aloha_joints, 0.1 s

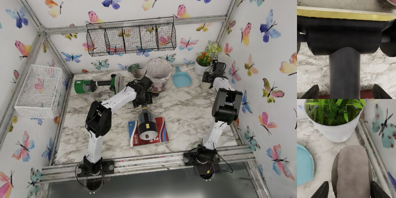R joints -18 111 80 -14 -1 -3, 497 -470 126, 69 -21 -70, -28 -96 0, 59. L joints -42 120 102 -56 -2 -48, 351 0 97, 23 -14 -96, 8 -98 17, 72. Camera -187 3 970, 54 -4 -84, -10 -100 -2
[-0.731, 2.101, 1.779, -0.981, -0.040, -0.836, 0.78, -0.321, 1.930, 1.400, -0.241, -0.022, -0.044, 0.65]

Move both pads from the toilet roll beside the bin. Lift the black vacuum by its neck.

[-0.729, 2.130, 1.788, -0.987, -0.029, -0.839, 0.32, -0.325, 1.937, 1.414, -0.238, -0.026, -0.046, 0.18]
